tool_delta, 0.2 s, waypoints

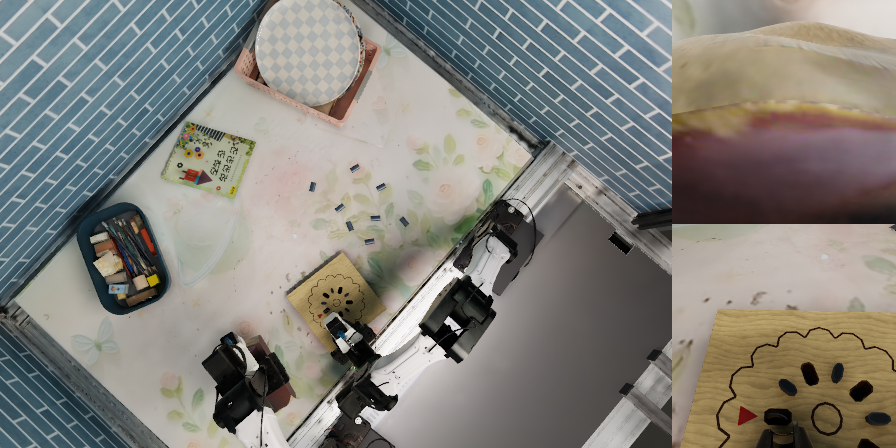R -9 1235 -103, -54 53 65, 77 -1 64, 11. L -167 1182 -223, 1 100 -1, 84 0 54, 75. Camera 1283, 0 100 9, 100 0 0

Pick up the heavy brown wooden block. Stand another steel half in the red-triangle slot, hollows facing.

R504496509498500503497 L500500500500500500459
